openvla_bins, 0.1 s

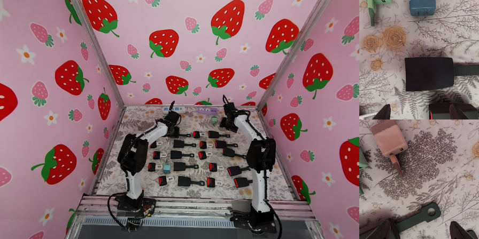R 336 56 1003, 19 31 93, 89 35 -30, 65. L -56 96 985, 4 25 97, 100 4 -5, 65. Camera 903, -1 -63 -78

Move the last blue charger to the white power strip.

129 132 124 124 132 141 175 127 137 122 129 128 128 174
